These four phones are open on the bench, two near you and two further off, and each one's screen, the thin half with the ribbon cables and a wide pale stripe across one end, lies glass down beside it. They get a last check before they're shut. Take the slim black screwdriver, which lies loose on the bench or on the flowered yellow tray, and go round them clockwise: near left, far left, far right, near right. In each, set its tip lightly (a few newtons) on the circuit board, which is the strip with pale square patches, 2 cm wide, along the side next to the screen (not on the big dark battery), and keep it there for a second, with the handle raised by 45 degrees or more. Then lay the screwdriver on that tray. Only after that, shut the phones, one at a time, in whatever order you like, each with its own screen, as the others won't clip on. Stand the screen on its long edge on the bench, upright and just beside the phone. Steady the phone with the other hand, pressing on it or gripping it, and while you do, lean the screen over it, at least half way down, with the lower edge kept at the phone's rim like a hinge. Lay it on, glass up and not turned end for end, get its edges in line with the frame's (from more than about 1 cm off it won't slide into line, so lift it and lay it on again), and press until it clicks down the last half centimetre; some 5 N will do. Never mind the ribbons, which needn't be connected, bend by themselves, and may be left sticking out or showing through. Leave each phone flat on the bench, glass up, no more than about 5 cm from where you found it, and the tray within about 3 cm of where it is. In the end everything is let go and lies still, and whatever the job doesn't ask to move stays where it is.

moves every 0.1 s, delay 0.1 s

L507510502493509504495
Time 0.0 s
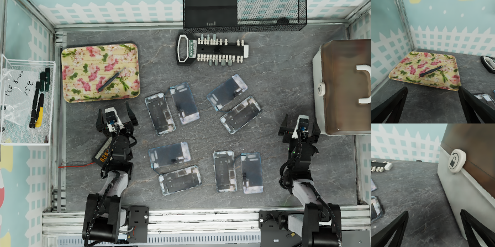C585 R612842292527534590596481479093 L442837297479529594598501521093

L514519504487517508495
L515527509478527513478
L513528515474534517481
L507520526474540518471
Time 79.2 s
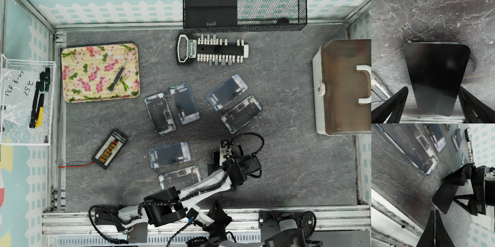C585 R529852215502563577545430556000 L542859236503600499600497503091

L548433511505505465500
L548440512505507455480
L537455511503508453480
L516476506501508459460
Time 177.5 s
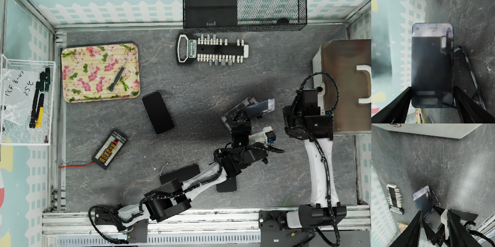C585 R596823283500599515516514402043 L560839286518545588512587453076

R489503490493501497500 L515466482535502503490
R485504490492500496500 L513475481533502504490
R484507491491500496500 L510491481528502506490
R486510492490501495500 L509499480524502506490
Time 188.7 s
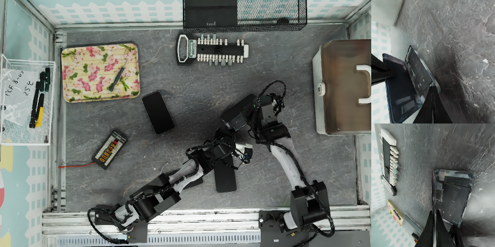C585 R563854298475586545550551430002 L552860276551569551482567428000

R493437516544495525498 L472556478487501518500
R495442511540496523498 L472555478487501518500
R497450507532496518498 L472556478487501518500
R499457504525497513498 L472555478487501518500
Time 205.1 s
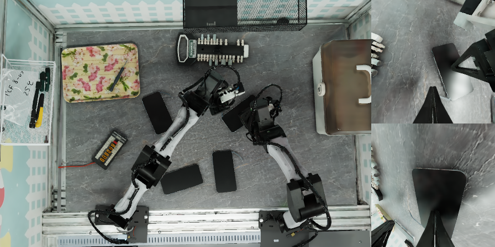C585 R564865295480590538551543426000 L547849304561579506525488404000

R519556453476501490500
R519556453476501490500
R519556453476501490500
R519556453476501490500
R519556453476501490500
R519556453476501490500
R516549460480501492500 L491494496500502500514
R514541466483501493500 L481488491500503501508
R509524477489500496500 L466477489500501500522
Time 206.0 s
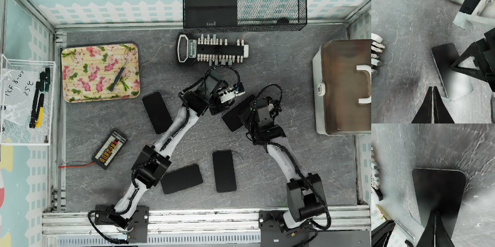C585 R564865295480590538551543426000 L546850303560580505524488404006

R505507487496500498500 L454460489500499499515
R504495489497500499500 L465452493502499497530
R504482491499500500500 L481456496504500496521
R504465490499497500500 L495474492502502497526
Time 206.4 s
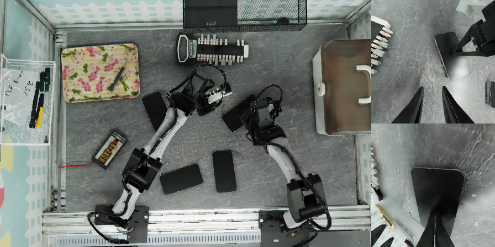C585 R564865294480591537551542425000 L534845303559581507527489404039

R504449493500495501500 L499489488499502499516
R519436495503496502514 L499492489498502499509
R534432496504497502507 L500491490
R540445496504500502522 L500490490
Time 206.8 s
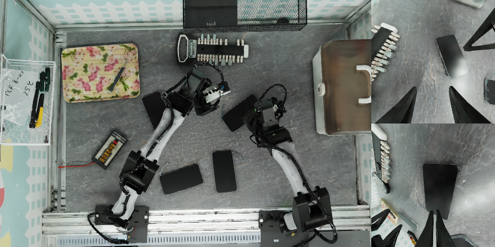C585 R566851292479590538553543427006 L533843303560580508526490404059

R534458500504502502516 L500490491
R516477499502499502540 L500489493
R505487499501498502536 L501490496
R500489501502497502521 L501494498
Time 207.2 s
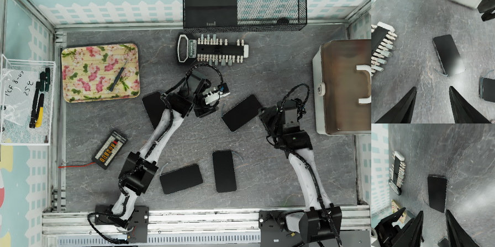C585 R577840292481589541550545426047 L533841301560580506525488404059

R499488503503498502500
R499488503503498502500 L500503500
R499488503503498502500 L500503500
R499489504503499501500 L500503501
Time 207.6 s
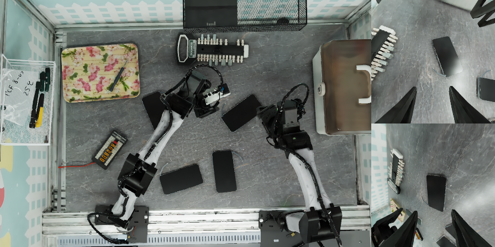C585 R577840291480589540551545427059 L533839301561579506525488404059

R500490504 L500503501
R501495502 L500503501
L500503501
L500503501
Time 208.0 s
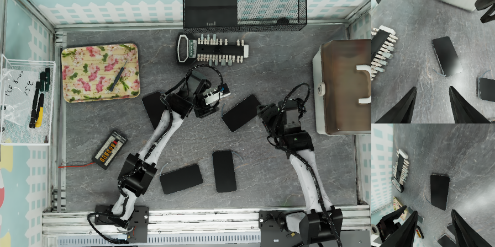C585 R576837292478588543551547428059 L533839301561579506525488404059

L500503501
L500503501
L500503501
L500503501
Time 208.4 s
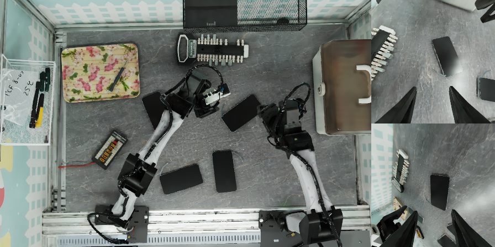C585 R577837292479588543551547428059 L533839301561579506525488404059

L500502501
L500502500
L500502500
L500502500
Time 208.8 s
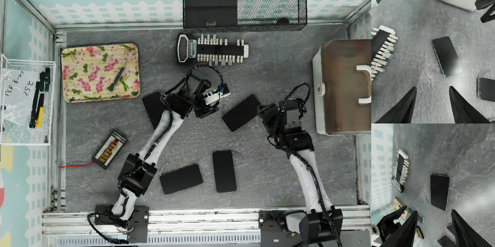C585 R577837292479588543551547428059 L533839301561579506525488404059

L500502501
L500502500
L500502501
L500502500
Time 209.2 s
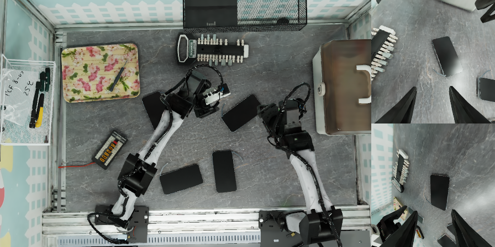C585 R577837292479588543551547428059 L533839301561579506525488404059

L500502501
L500502500
hold
hold
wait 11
done
